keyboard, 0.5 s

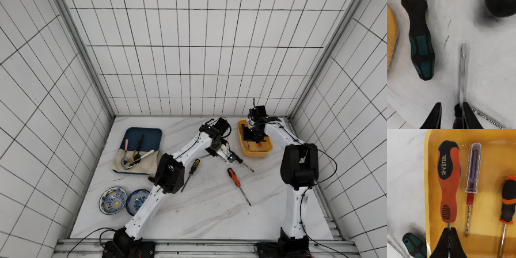R 291 816 631, -14 92 37, 99 14 1, 3. L 138 847 569, 29 93 24, -69 37 -63, 27. Camera 891, 0 76 65, 100 0 0

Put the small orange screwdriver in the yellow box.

R> d1 f2 s1 x3 L> a2 f19 s2 k1 j1 x1
